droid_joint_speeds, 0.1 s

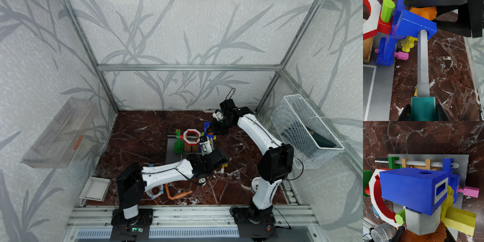R joints 17 108 102 -64 -25 24, 388 -112 191, 16 49 -85, -2 -86 -50, 37. L joints -68 102 81 -24 -31 -67, 254 -108 192, 70 -37 -61, -3 -87 50, 23. Camera -111 61 894, 64 -1 -77, -1 -100 0

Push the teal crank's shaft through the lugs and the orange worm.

[0.00, 0.00, 0.00, -0.01, 0.00, 0.00, 1.00, 0.06, 0.03, 0.03, 0.03, 0.04, 0.04, 1.00]
